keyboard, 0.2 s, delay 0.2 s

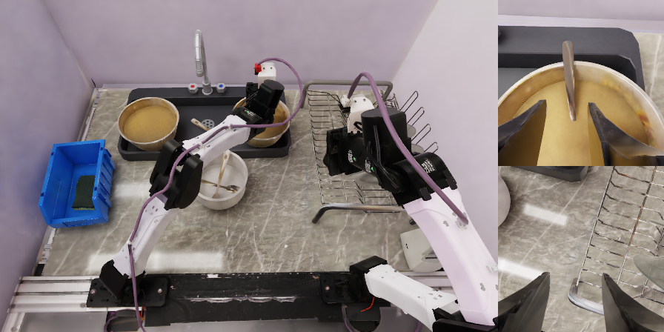R 219 582 382, -23 65 73, 96 1 29, 50. L 48 716 687, -5 34 94, 100 1 5, 39. Camera 860, 2 86 52, 100 -2 0

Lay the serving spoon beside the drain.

L> d3 f15 w5 i1 q2 z7
